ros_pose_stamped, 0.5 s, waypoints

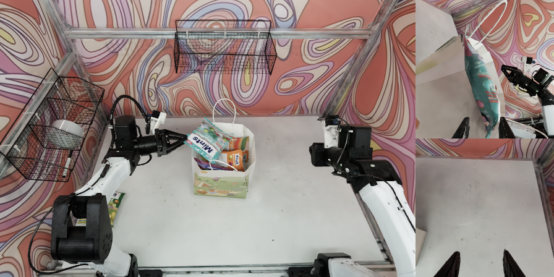R 327 -306 274, 76 -1 -65, -1 -100 1, 40. L 371 135 277, 26 -96 -11, -31 -19 93, 28. Camera -124 60 880, 64 -1 -77, -2 -100 0
right_pose: {position: {x: 0.3268, y: -0.3059, z: 0.2738}, orientation: {x: 0.909, y: -0.003, z: 0.416, w: 0.005}}
right_gripper: {position: 0.0395}
left_pose: {position: {x: 0.3714, y: 0.1348, z: 0.2773}, orientation: {x: 0.745, y: -0.032, z: 0.203, w: 0.635}}
left_gripper: {position: 0.0276}

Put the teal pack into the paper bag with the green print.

right_pose: {position: {x: 0.3274, y: -0.3050, z: 0.2740}, orientation: {x: 0.909, y: -0.002, z: 0.416, w: 0.004}}
right_gripper: {position: 0.0402}
left_pose: {position: {x: 0.3606, y: 0.1251, z: 0.2776}, orientation: {x: 0.743, y: -0.054, z: 0.228, w: 0.627}}
left_gripper: {position: 0.0230}
